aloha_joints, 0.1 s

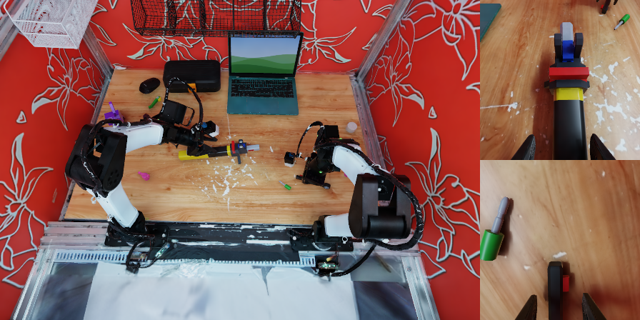R joints 0 80 41 -46 -11 -70, 217 -271 27, 8 20 -98, 94 -33 1, 38. L joints -18 101 55 -14 48 56, 313 67 71, 7 -81 -58, -100 -6 -4, 49. Camera -154 -33 869, 46 0 -89, 2 -100 1
[-0.310, 1.770, 0.953, -0.252, 0.845, 0.982, 0.51, 0.008, 1.392, 0.709, -0.797, -0.188, -1.228, 0.40]

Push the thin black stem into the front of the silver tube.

[-0.332, 1.813, 0.923, -0.191, 0.827, 0.947, 0.51, 0.022, 1.410, 0.669, -0.742, -0.187, -1.212, 0.38]
